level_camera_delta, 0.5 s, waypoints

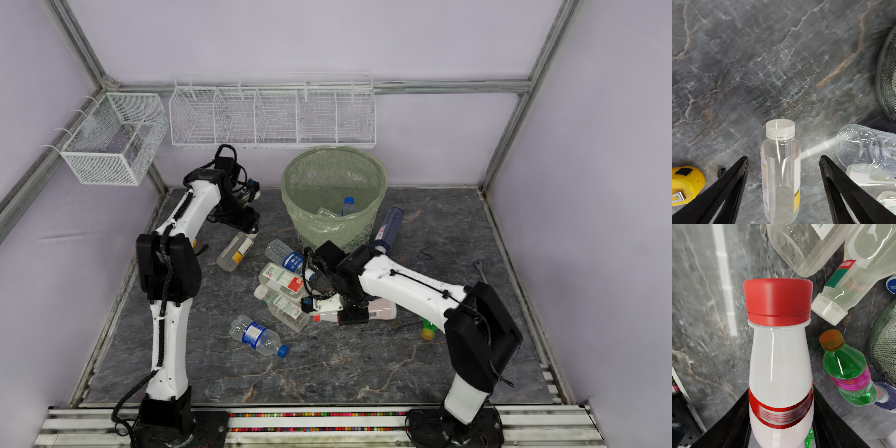R 33 792 357, -2 100 9, -9 -9 99, 52. L -275 801 633, 11 97 21, 90 -1 -44, 69. Camera 885, 0 78 62, 100 0 0

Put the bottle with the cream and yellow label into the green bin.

R503490501502499500495 L498502498499500501501
